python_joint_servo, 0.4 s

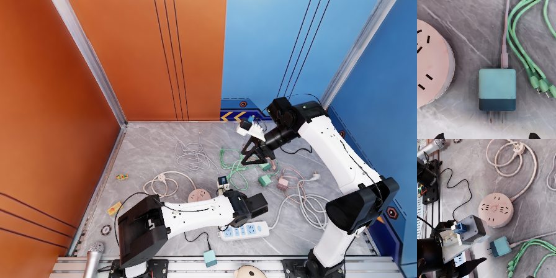R joints 19 107 115 -89 -48 -49, 298 -66 283, -14 74 -66, 93 -14 -35, 55. L joints -69 107 78 -56 -29 -80, 204 -1 81, 49 11 -87, 21 -98 0, 61. Camera -56 58 793, 65 0 -76, 0 -100 0
right.servo_j([0.339, 1.866, 2.004, -1.552, -0.843, -0.859])
right.gripper.move(0.055)
left.servo_j([-1.206, 1.863, 1.357, -0.975, -0.501, -1.391])
left.gripper.move(0.061)

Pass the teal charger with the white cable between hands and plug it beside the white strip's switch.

right.servo_j([0.339, 1.866, 2.003, -1.565, -0.856, -0.860])
left.servo_j([-1.206, 1.868, 1.360, -0.990, -0.499, -1.392])
left.gripper.move(0.060)
